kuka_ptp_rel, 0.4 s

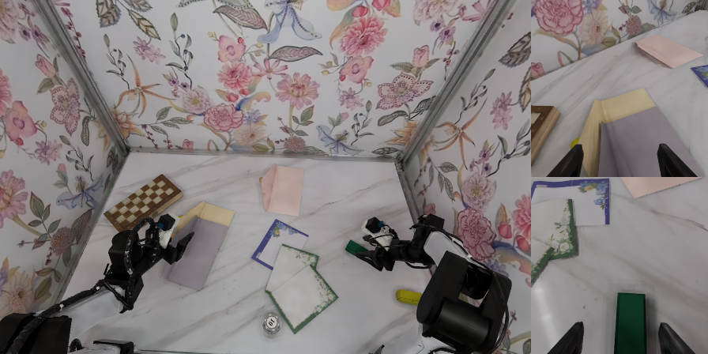R joints -27 104 61 -45 -48 -84, 334 -327 64, 35 66 -66, 87 -50 -4, 64. L joints -2 75 17 37 25 17, 340 219 115, 83 -45 -33, -52 -84 -14, 65. Camera -41 -37 861, 62 2 -78, 5 -100 1

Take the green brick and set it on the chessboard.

R: PTP_REL {A1 -3.03, A2 0.63, A3 -0.77, A4 0.23, A5 -1.72, A6 -2.25}
L: PTP_REL {A1 -0.09, A2 0.04, A3 0.08, A4 0.06, A5 -0.02, A6 0.23}
L: GRIP(63.6)
